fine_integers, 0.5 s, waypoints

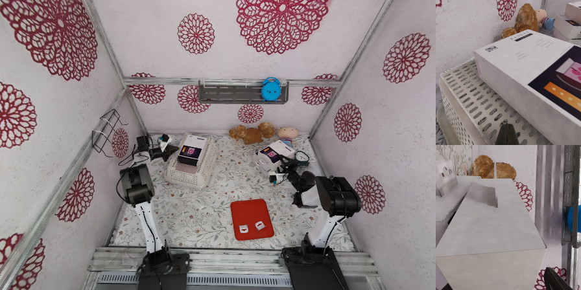R 420 -273 146, 93 35 -2, 1 3 100, 68. L 548 291 133, 45 -84 -29, -88 -47 0, 0. Camera -119 87 937, 65 -3 -76, -5 -100 0
42048,-27349,14586,10082,14957,14436,6809,54775,29115,13258,18228,-10877,13515,0

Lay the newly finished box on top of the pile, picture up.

40097,-28289,13163,10449,15234,14342,6852,54783,29116,13269,18202,-10882,13524,55
